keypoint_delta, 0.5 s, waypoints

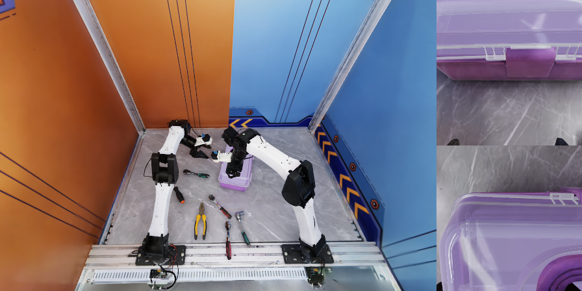R 65 739 482, -17 98 5, 22 -2 98, 80. L -62 773 616, 79 60 -12, -19 5 -98, 66. Camera 873, 0 76 65, 100 1 0

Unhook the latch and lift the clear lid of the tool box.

R501512491503498493499506485 L506493471502498504496504496
